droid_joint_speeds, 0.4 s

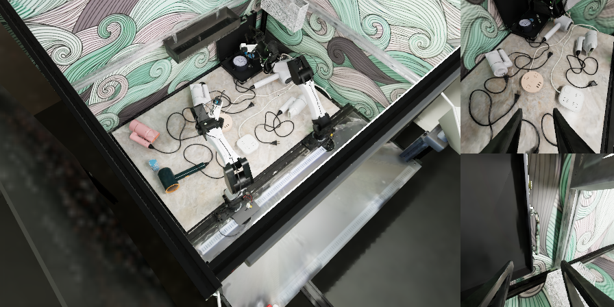R joints -8 146 100 66 -8 -87, 674 -371 224, 94 1 35, -35 -1 94, 71. L joints -11 80 71 -46 34 39, 321 140 231, 35 -65 -68, -88 -47 0, 44. Camera -303 601 1401, 34 -30 -89, -64 -77 1

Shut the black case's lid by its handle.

[0.02, 0.25, 0.62, -0.36, 0.02, -0.01, 0.24, 0.00, 0.00, 0.00, 0.00, 0.00, 0.00, 0.52]
